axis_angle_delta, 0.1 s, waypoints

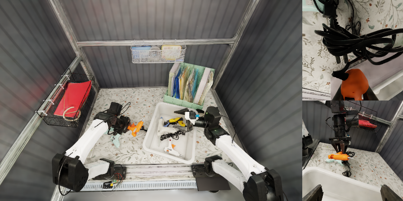R 210 -99 277, 20 98 -6, 94 -17 28, 76. L 235 188 149, 25 -37 -90, 79 -45 40, 26. Camera -150 33 875, 64 0 -77, -2 -100 -2

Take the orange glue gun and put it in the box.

right position: -0.9 4.0 2.0; rotation: 0.52 -0.62 0.59 12.7; gripper: 7.5
left position: 1.9 -4.0 7.0; rotation: -0.62 -0.68 -0.39 25.4; gripper: 0.0
